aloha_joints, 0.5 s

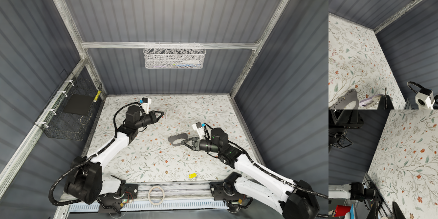R joints 33 53 27 4 -35 47, 197 -55 198, 31 90 -31, 37 -41 -83, 16. L joints -22 76 49 14 35 -45, 346 64 263, 53 -83 -20, -42 -46 79, 2. Camera -119 67 876, 63 -2 -78, -3 -100 1
[-0.382, 1.334, 0.856, 0.239, 0.605, -0.787, 0.02, 0.582, 0.929, 0.476, 0.063, -0.618, 0.824, 0.17]

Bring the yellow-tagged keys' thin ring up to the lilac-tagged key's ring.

[-0.360, 1.435, 1.162, -0.435, 0.404, -0.528, 0.00, 0.727, 0.845, 0.578, -0.587, -0.369, 0.596, 0.23]
